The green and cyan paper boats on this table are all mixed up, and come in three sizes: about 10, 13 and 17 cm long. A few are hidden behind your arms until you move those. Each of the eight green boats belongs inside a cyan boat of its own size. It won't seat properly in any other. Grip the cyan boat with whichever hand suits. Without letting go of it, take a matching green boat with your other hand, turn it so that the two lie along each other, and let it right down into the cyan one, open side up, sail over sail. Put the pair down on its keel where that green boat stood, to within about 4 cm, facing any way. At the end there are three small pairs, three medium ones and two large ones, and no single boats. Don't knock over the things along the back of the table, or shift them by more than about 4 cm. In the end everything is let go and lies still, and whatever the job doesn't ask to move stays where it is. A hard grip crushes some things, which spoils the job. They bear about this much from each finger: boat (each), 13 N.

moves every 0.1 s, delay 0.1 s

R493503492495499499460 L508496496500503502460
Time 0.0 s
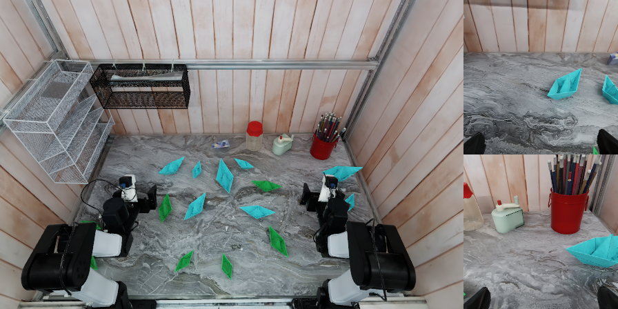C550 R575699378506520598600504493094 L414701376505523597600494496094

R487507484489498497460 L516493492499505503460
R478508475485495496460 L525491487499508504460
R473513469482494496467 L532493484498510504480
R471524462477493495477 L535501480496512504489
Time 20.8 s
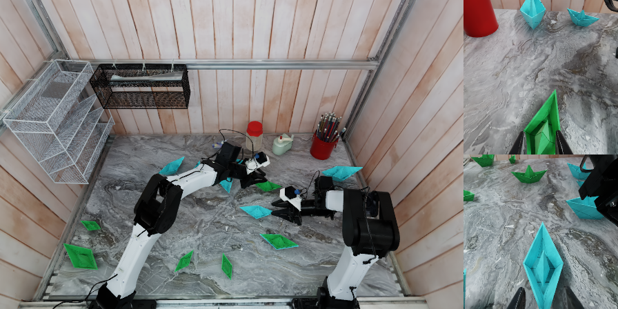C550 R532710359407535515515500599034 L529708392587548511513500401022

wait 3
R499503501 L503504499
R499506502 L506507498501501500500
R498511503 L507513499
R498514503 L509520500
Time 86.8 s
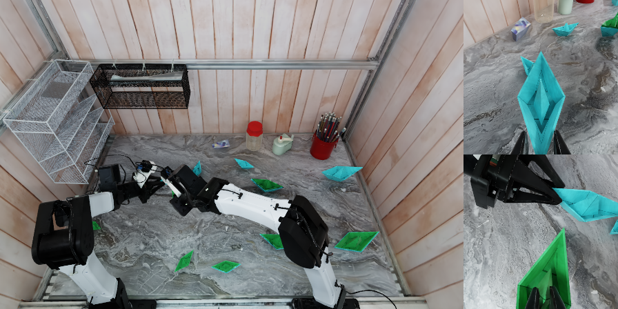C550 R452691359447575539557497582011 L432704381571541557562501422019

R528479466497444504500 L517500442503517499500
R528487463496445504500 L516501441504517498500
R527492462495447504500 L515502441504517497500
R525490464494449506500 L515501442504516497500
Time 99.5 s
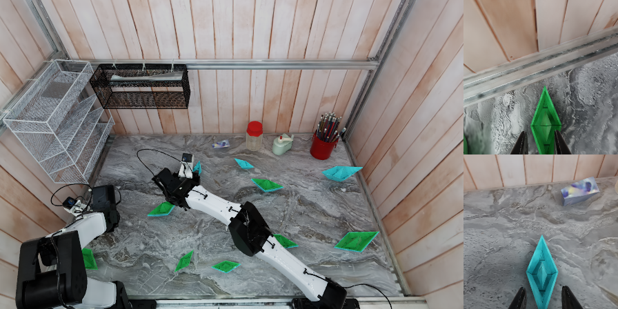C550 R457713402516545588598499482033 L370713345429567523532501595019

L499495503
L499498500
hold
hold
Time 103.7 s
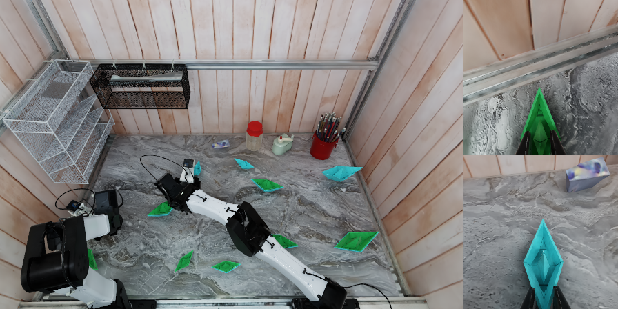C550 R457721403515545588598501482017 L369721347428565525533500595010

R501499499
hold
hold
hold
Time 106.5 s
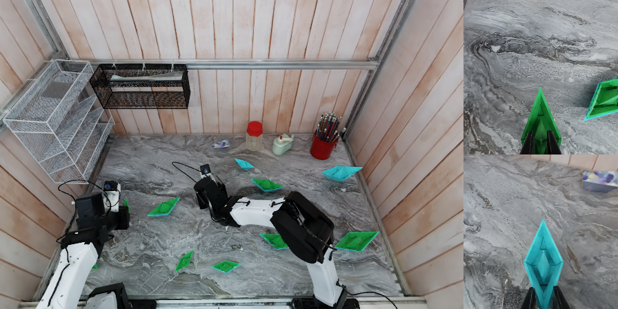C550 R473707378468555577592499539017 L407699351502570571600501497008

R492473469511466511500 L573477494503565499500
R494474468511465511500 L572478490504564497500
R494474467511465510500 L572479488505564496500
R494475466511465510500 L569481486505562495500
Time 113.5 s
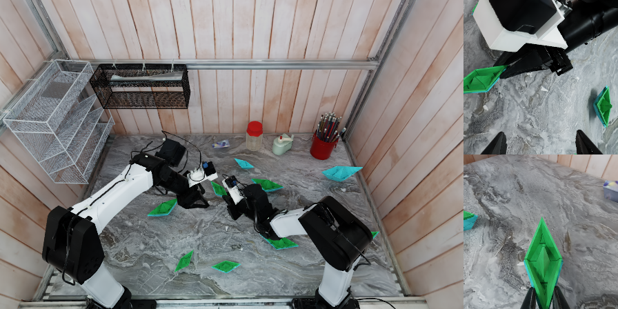C550 R490708373439543566573500568017 L475685355561579505534480408057

R511520540500522502500 L492474522495460514500
R507523525501514502500 L493477521497460513500
R502522514502507502500 L494479521498461512500
R501518506502504502500 L491481520499461511500
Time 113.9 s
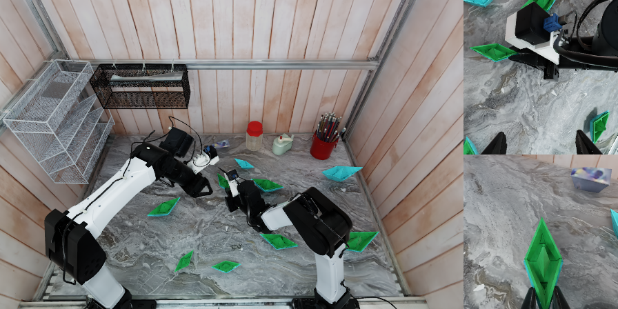C550 R492715383452545575584500554017 L476677360547586520565482426057

R501515504502503502500 L489480520500461510500
R502512503501503502500 L492481517502469507500
R502511501 L498481515504478505500
R502508501 L498487510504486503500
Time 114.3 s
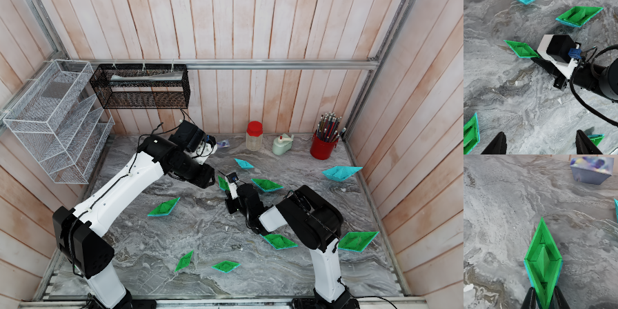C550 R492720384452545576585501553017 L476671364532590531586487450057

R502506500 L497491508503491502500
R502506500 L495493506503494502500
R503507500 L496493507503496502500
R503507499 L498492507504497501500
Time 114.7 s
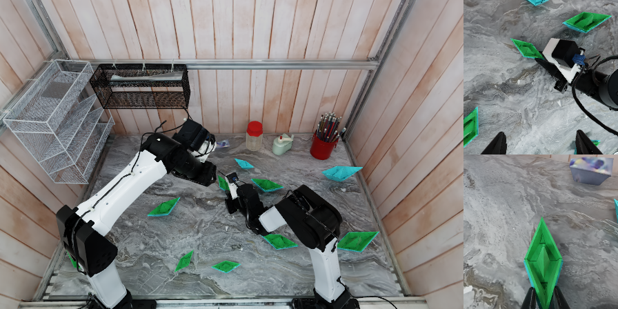C550 R492720385452544576585501553017 L476670364528590532589487457057

R503507499 L498492507504498501500
R503507499 L499494505504499501500
R502506498 L500495504
R501504498 L500497502
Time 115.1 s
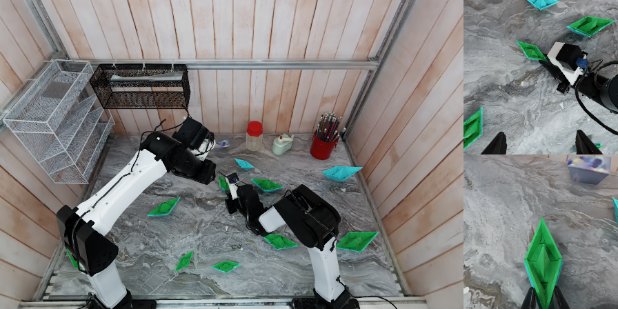C550 R492721385453543577586501552017 L475669366526590535590490458057

R501502498 L501497502
L501498501
hold
hold
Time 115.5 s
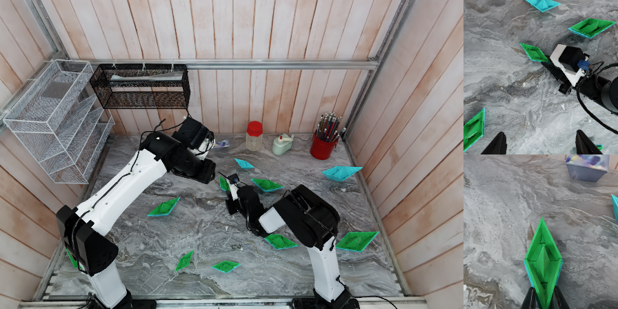C550 R492721385454543577586501551017 L475669366526590536590490459057

hold
R499500499499499499516 L498503505499496499500
R499500499499499499516 L495507510498491499500
R499491500501499500510 L492512515497486500500
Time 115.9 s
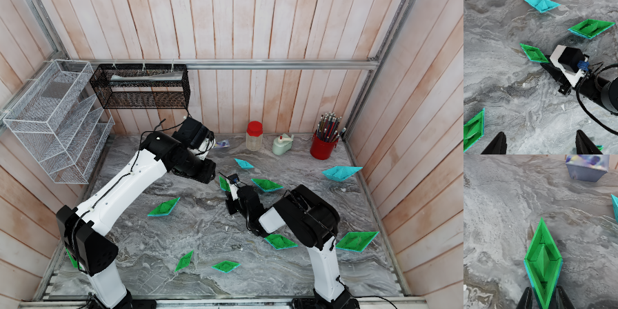C550 R492721385454543577586501551027 L475669366526590536591490459057

R499482500 L491517519496482501500
R499476500 L490520523496479501500
R499471499 L488520525496477501500
R499468498 L488522526497475501500
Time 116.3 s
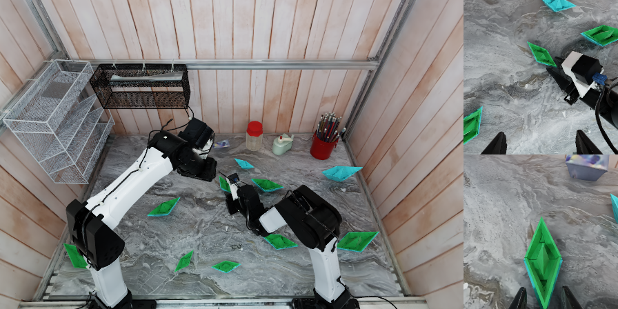C550 R493720384454544577586501551032 L475674370520591536596490472057

R500470496501499500500 L490523527497474501500
R513468492496501500500 L495525526498473501500
R525465489492502500500 L499526527499473501500
R539459485490505500500 L503529526500473502500
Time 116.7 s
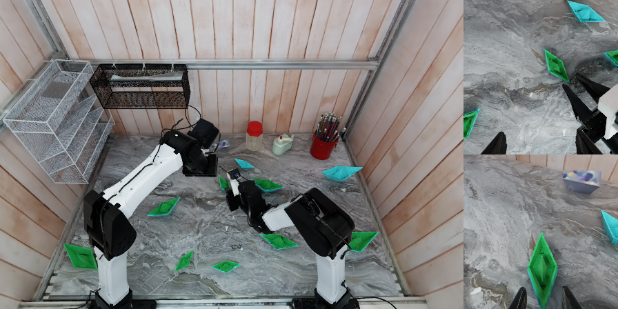C550 R494711383454544577586502551032 L475681378511593536599491495057

R549458485488507499500 L506530525501473502500
R555461483487508498500 L510532523502473503500
R557465480485508496500 L514533521503473503500
R557467480485508495500 L515534519504474504500
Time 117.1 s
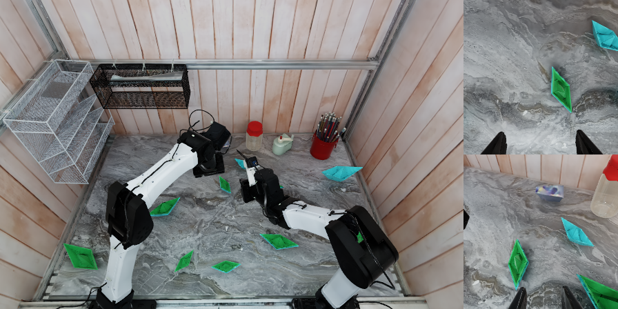C550 R510694381461548578591505542032 L478691386500592538598492519057

R555462481487508495500 L513535516505474505500
R550456484489508495500 L509537511506475508500
R547454484491507494500 L506538507507476510500
R540458486491506494500 L503538502507480511500
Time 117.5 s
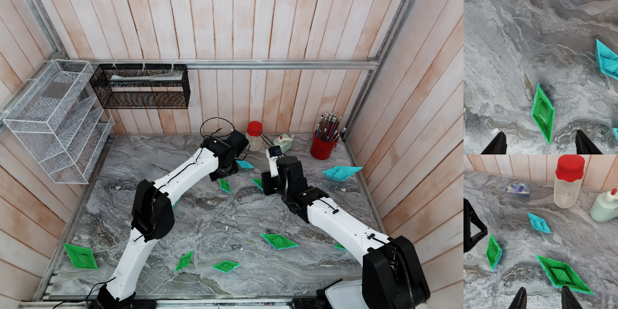C550 R528681379473557578595505530032 L487702392489590543592493539057

R536463486491506493500 L501537499507483512500
R523469495493504494500 L496528497504489510500
R513472503496502495500 L493519498501494508500
R506482504497501496500 L489509498500496506500
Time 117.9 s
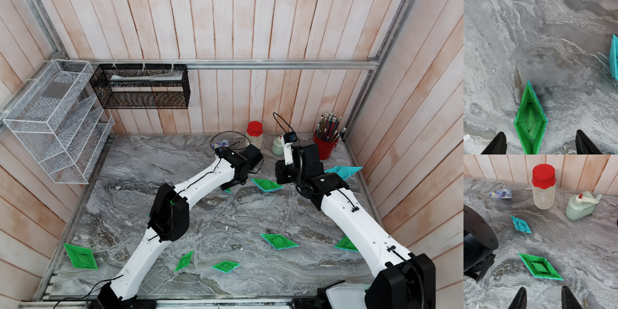C550 R537668378480561576597503523032 L491713392478586545587496550057

R505494502497500497500 L488504500500497505500
R505499498498500497500 L489505499499497505500
R504496498 L489505499499498505500
R503494499 L489505499499498505500
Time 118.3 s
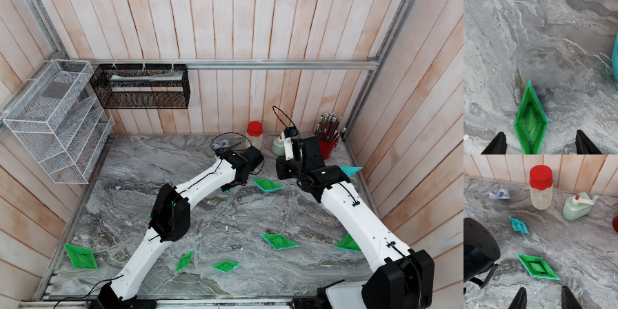C550 R538666379482564575597502522032 L491713392477586546586496551057

R503494499 L489506498498498505500
R502493500 L490506498498498504500
R502492500 L492506498498499503500
R501493501 L495504498
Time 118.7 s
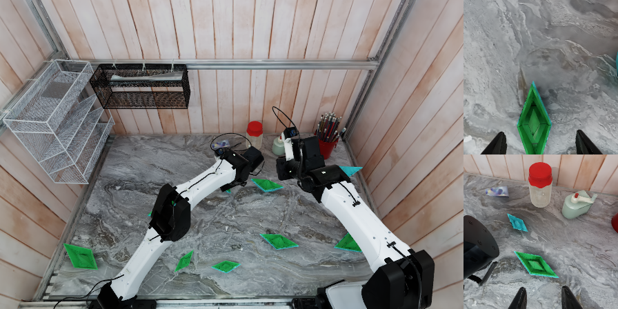C550 R538666379482564574597500523032 L490714392474585545586498552057

R501496500 L497502498
R501498500 L497502498
R500498499 L498501499
R500498499
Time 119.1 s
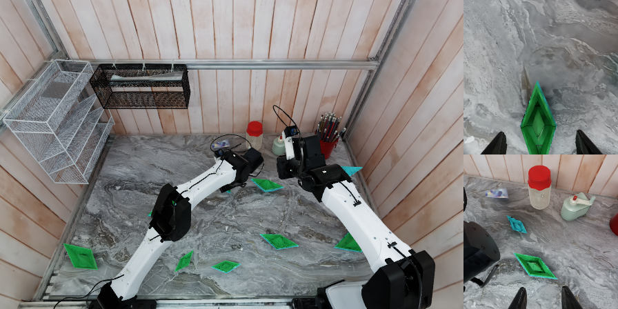C550 R538665379483564575597500523032 L489715391473585545586500552057

R500498499 L500498500
R500498499 L500497501
L501496501
L502495502
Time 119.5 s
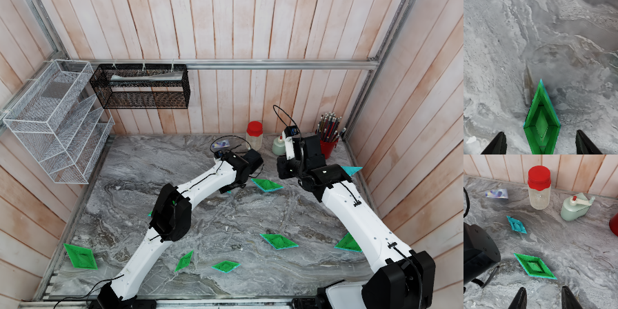C550 R539665379483564575597500522032 L489716390472585544586502552057

L502495502
L501495502
L501495501
L500498504
L499502506502499498500
L499509506
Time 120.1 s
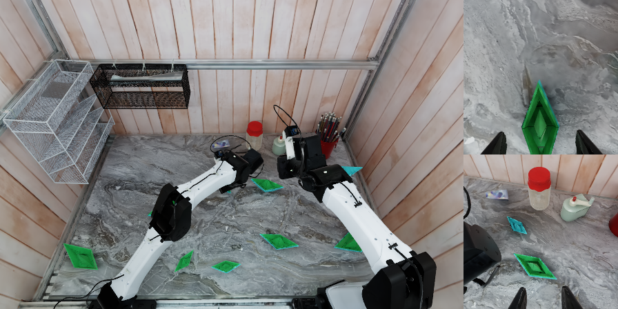C550 R539665379483563575597500522032 L489716391472585544586501552057

L498516505
L499517503
L501516503
L501511502501500499500
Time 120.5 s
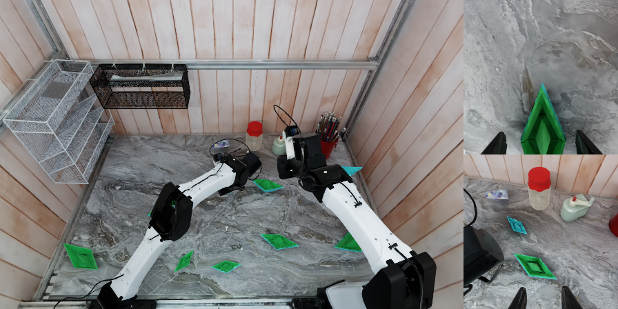C550 R539665379483563575597500522032 L488722391472585544585501552057

L500508501
L499505500
L499502500
L500497501
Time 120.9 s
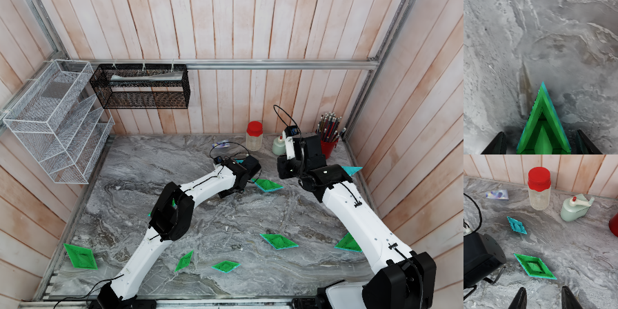C550 R539665379483563575597500522032 L488725391472585544585501552057

L500496501
L500496501
L499496501
L499496500
